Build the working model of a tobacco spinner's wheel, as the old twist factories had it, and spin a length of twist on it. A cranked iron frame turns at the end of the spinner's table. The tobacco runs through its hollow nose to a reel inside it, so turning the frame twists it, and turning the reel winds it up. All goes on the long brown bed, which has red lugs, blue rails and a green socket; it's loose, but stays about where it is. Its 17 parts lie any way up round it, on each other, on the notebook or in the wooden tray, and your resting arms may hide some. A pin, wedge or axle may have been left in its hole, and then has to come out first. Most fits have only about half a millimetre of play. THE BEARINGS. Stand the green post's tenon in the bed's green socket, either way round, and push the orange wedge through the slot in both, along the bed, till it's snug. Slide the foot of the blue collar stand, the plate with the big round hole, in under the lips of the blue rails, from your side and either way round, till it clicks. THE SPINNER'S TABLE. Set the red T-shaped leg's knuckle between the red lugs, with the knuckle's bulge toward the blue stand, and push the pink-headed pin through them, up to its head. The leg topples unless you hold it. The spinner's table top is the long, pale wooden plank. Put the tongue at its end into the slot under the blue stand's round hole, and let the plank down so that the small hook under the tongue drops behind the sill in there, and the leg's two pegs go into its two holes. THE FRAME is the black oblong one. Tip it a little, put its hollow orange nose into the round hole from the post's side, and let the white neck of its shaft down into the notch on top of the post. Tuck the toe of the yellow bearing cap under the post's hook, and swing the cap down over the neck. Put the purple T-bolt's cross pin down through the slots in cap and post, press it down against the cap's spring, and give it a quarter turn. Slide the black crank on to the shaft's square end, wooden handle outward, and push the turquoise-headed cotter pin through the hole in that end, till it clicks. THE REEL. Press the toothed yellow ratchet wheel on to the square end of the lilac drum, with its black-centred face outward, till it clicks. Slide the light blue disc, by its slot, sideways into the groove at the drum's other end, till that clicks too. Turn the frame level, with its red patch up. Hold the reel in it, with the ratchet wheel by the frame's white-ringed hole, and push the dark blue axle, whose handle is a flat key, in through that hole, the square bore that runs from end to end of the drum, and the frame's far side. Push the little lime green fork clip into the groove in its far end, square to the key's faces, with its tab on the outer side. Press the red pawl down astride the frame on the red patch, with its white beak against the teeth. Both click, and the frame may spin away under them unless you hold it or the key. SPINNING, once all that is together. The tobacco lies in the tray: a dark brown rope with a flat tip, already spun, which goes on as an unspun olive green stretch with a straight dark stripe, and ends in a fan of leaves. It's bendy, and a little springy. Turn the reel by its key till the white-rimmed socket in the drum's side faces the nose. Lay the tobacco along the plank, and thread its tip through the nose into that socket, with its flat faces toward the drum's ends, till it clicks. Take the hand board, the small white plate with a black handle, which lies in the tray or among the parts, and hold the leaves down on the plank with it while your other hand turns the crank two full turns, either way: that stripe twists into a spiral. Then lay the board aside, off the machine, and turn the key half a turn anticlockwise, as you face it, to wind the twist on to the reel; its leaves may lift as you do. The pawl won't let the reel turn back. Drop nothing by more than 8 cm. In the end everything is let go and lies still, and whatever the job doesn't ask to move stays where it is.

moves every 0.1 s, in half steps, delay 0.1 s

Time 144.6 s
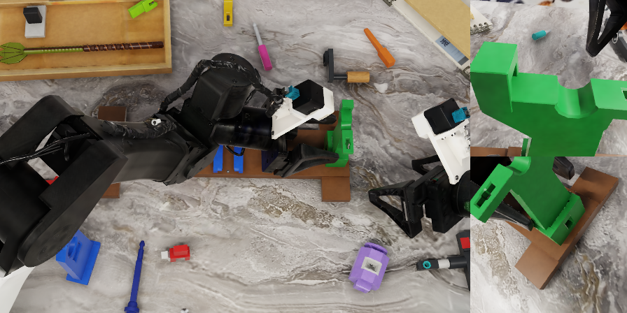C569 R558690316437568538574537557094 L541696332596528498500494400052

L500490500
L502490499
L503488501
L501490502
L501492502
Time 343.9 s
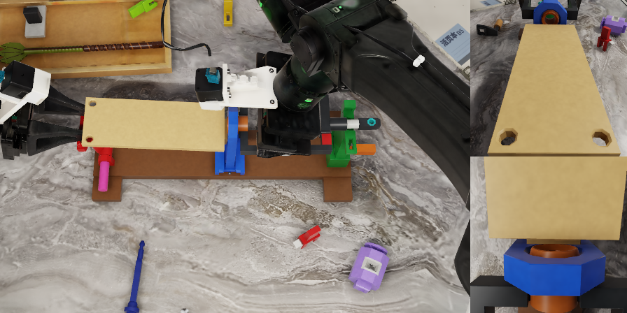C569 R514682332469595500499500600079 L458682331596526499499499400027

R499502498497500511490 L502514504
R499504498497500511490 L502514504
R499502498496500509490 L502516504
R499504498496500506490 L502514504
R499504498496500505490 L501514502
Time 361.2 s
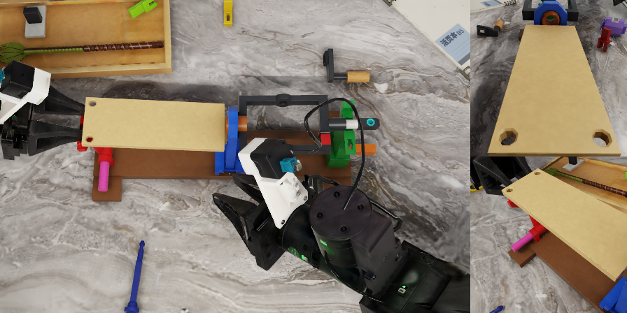C569 R502673307426538556565521573033 L458682331597526499499499400027

R495468516508534529500 L501514502
R492478506507530528500 L501514502
R493484504507530526500 L501514502
R496482506507530526500 L501514502
R496480506505530527500 L501514502
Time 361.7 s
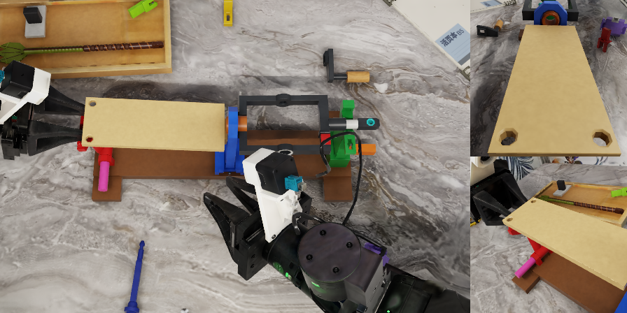C569 R500671306431526568572528563033 L458682331597526499499499400027

R500480509506526524500 L501514502
R504482512506522520500 L501514502
R506486512505516513500 L501514502
R505488511503512510500 L501514502
R504494507502508508500 L501514502
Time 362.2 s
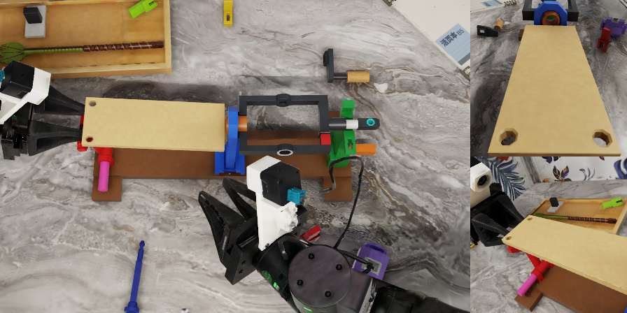C569 R500669306436519574575533557033 L458682331597526499499499400027

R503496505501506506500 L501514502
R500498504502504504500 L501514502
L501514502
L501514502
L501514502
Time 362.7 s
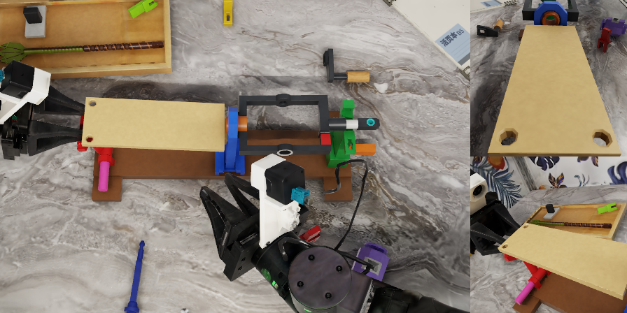C569 R500668307437517576576534555033 L458682331597526499499499400027

L501514502
R494502492500508509500 L501514502
R488500486502518517500 L501514502
R486500482501526524500 L501514502
R493490490502532530500 L501514502
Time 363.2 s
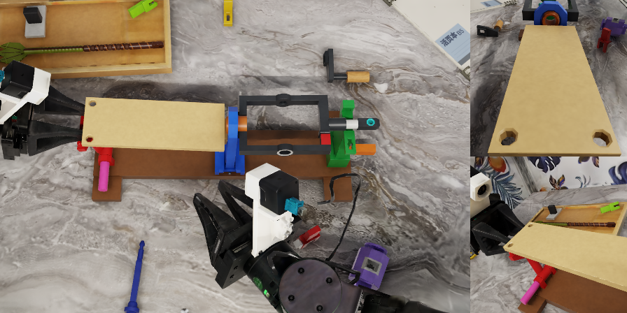C569 R497670304439515578577536553033 L458682331597526499499499400027

R497480499505538536500 L501514502
R497472504505540540500 L501514502
R492468506506540542500 L501514502
R490464507506540546500 L501514502
R484472508506532529500 L501514502
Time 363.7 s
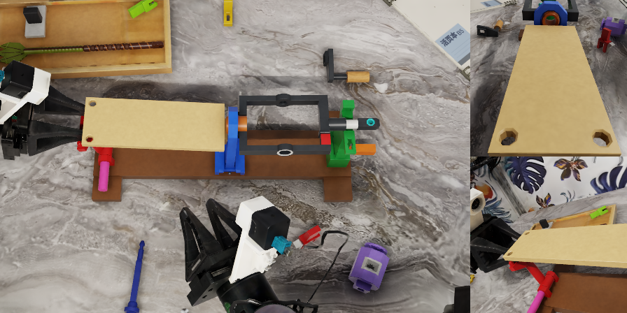C569 R494672301452505588579546540033 L458682331597526499499499400027

R480482508505524511500 L501514502
R472490512505518493500 L501514502
R465506516505512479500 L501514502
R461522520504508469500 L501514502
R456534525503506462500 L501514502
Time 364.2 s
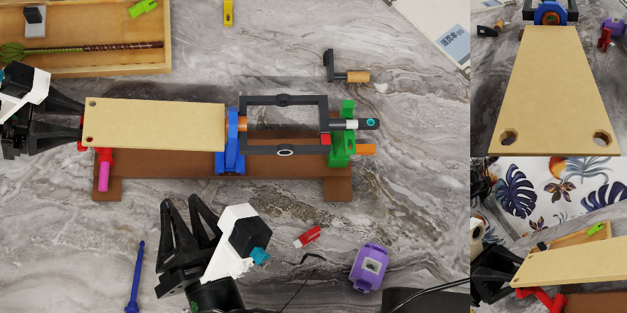C569 R489670303464499593580551531033 L458682331597526499499499400027

R455538530503506458500 L501514502
R454540533503506458500 L501514502
R456540536502506456500 L501514502
R456542536502506456500 L501514502
R456542536502506456500 L501514502
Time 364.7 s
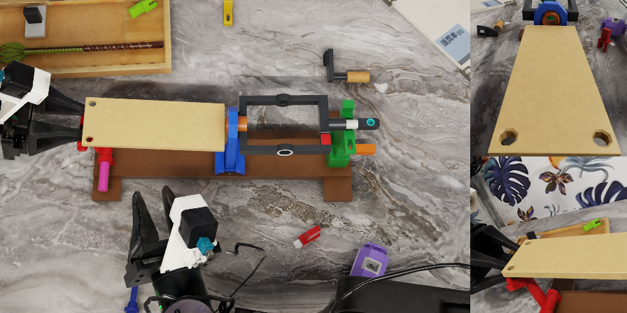C569 R479676307468504595590533529033 L458682331597526499499499400027

R455544534502506456500 L501514502
R457544535502506456500 L501514502
R457542535502506456500 L501514502
R460542536502506456500 L501514502
R460542536502506456500 L501514502
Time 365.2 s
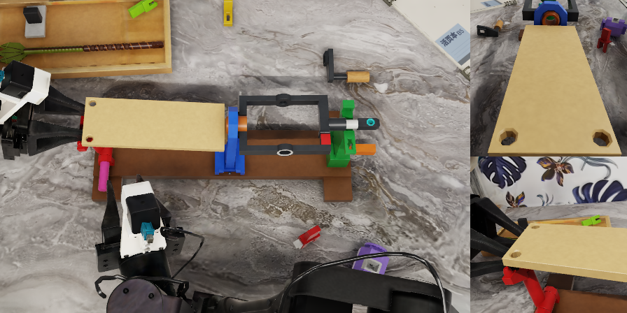C569 R470682313472508596595514527033 L458682331597526499499499400027

R474534529502506465500 L501514502
R478532527501506468500 L501514502
R480528526501506470500 L501514502
R475526526501504470500 L501514502
R486522521501504475500 L501514502
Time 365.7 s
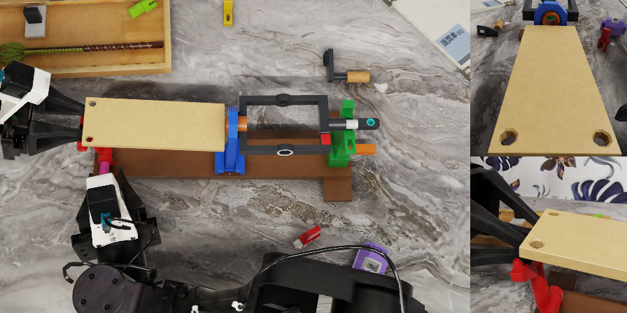C569 R464686316475511596597501525033 L458682331597526499499499400027

R489522519500504478500 L501514502
R489522519501504479500 L501514502
R488520520501504479500 L501514502
R489520522501504479500 L501514502
R490520521499504480500 L501514502
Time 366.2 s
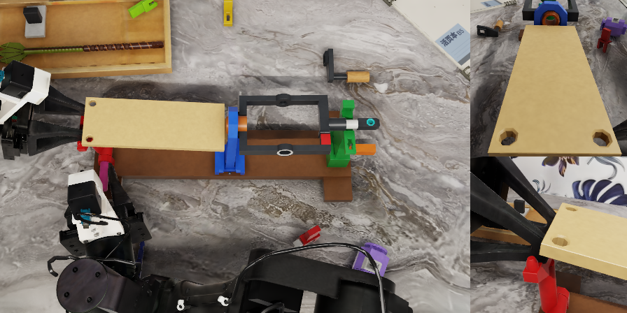C569 R461688318477512597597493524033 L458682331597526499499499400027

R488518520500504482500 L501514502
R491516518501504484500 L501514502
R497516515500504487500 L501514502
R500514513498504487500 L501514502
R502510513499502489500 L501514502
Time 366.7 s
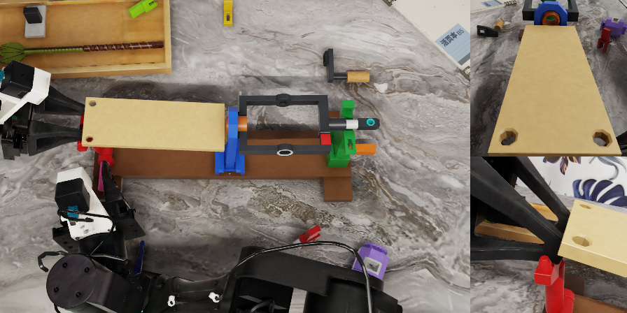C569 R460690319478513597596487523033 L458682331597526499499499400027

R502508513500502491500 L501514502
R502506513499502494500 L501514502
R500506509499502494500 L501514502
R498506505 L501514502
R498504501 L501514502
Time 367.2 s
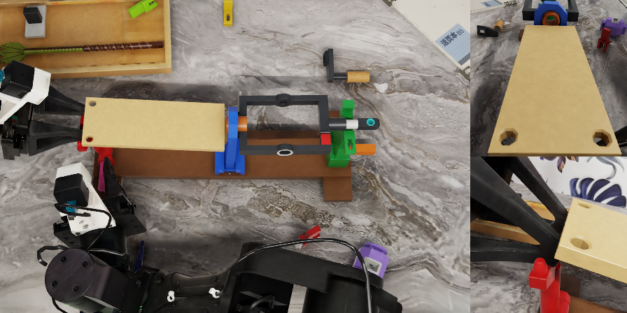C569 R460690321480513597596485522033 L458682331597526499499499400027

R500504500 L501514502
L501514502
L501514502
L501514502
R497502513 L501514502
R493504526 L501514502
R491504536498502501500 L501514502
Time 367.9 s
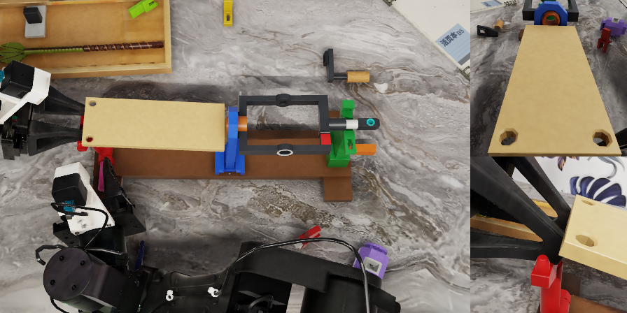C569 R460691322481514597596483522033 L458682331597526499499499400027

R490504537 L501514502
R490502528 L501514502
R487504518 L501514502
R488506515497494499500 L501514502
R487506514497494499500 L501514502
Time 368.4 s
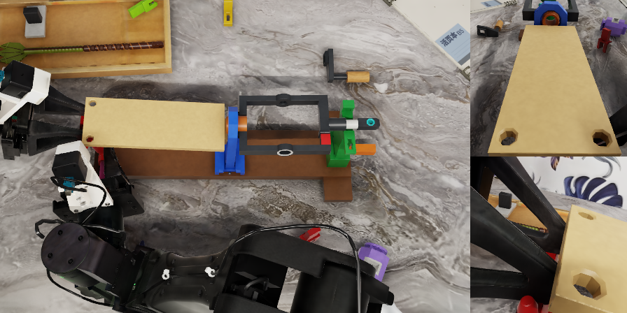C569 R459692328483514598597484519033 L458682331597526499499499400027

R489504514 L501514502
R489504514 L501514502
R488504515 L501514502
R489502510 L501514502
R489502505 L501514502
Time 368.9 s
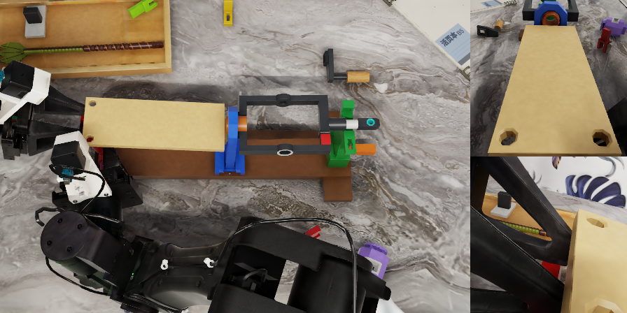C569 R459693332483515597597483519033 L458682331597526499499499400027

R491500500 L501514502
R491500500 L501514502
R493500499 L501514502
R493500499 L501514502
R493500499 L501514502
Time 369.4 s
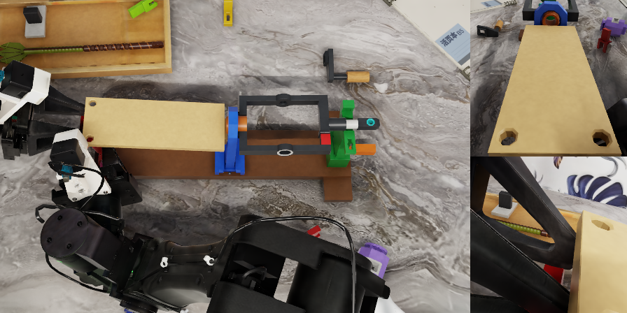C569 R458693332482515597596483520033 L458682331597526499499499400027

R496500500 L501514502
L501514502
L501514502
L501514502
R500500500500502500495 L501514502
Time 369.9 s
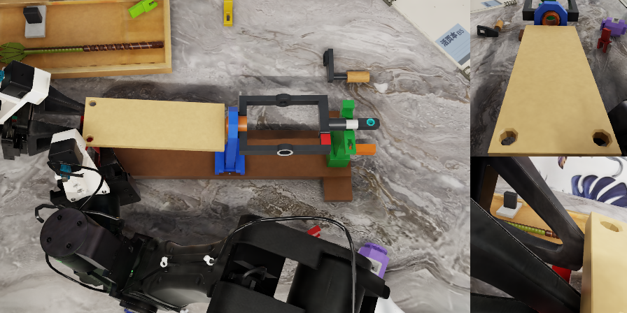C569 R457693332481515597596484522033 L458682331597526499499499400027

R500500500500502500495 L501514502
R502500499500502500494 L501514502
R502500499500502500494 L501514502
R504500498500502500494 L501514502
R504500498500500500494 L501514502
